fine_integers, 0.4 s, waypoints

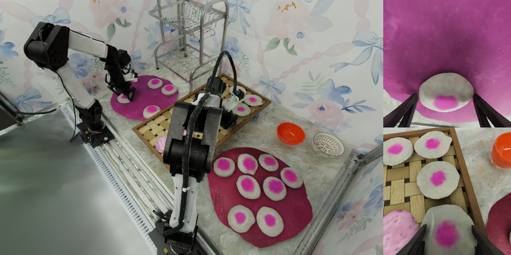R 435 -103 88, 64 -11 -76, -16 -99 0, 65. L 199 397 22, 0 -3 -100, 29 -96 3, 91. Camera -20 -375 672, 41 46 -79, 74 -67 0
43477,-10299,8775,28865,-2366,10592,6459,19889,39704,2183,30820,4571,-2,9118

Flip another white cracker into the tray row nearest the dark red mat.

43848,-10009,7802,28880,-2290,10303,5355,20113,39865,2174,30819,4565,-100,9240
